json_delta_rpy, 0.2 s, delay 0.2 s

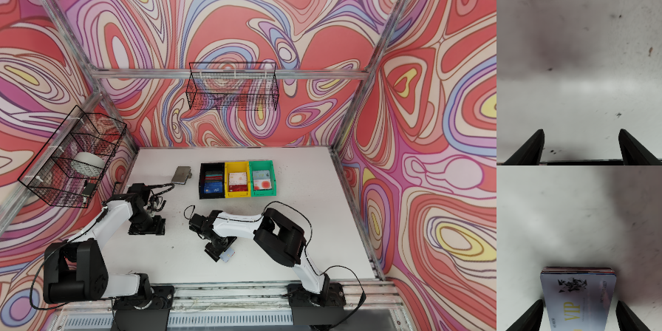R 165 39 13, 0 -2 -100, 76 -65 1, 71. L 216 313 73, 0 -1 -100, -1 -100 1, 71. Camera -127 -58 908, 63 -1 -77, -1 -100 0

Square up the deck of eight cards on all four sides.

{"right": {"position": {"x": -0.6, "y": -0.1, "z": 0.1}, "rotation": {"roll": 0.3, "pitch": 0.2, "yaw": 0.0}, "grip": 0.54}, "left": {"grip": 0.79}}
